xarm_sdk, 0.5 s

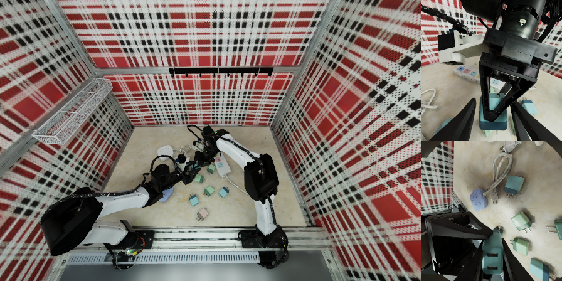R 304 10 149, -23 61 -76, 39 -65 -65, 26. L 297 17 161, 61 -76 -22, -75 -65 13, 58. Camera -53 -67 796, 64 0 -77, -1 -100 -1
right.set_servo_cartesian([304.0, 10.4, 148.9, -139.4, -5.2, 26.7])
right.set_gripper_position(227)
left.set_servo_cartesian([297.3, 16.7, 161.0, 149.8, -74.9, -19.9])
left.set_gripper_position(512)

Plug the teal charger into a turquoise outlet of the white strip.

right.set_servo_cartesian([315.5, -14.9, 161.0, -143.7, -7.9, 25.8])
right.set_gripper_position(0)
left.set_servo_cartesian([271.2, 39.0, 158.6, 153.2, -72.2, -23.2])
left.set_gripper_position(516)
